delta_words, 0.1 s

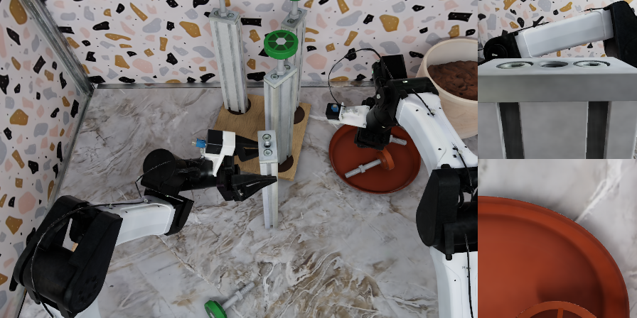R 243 796 542, -12 95 30, 27 -26 93, 58. L 4 606 353, 99 -16 2, 2 0 -100, 61. Camera 853, -7 85 52, 100 8 0

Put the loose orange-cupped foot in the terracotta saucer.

R right 2 down 23 near 4 tipnear 2 close 40 L right 0 close 40
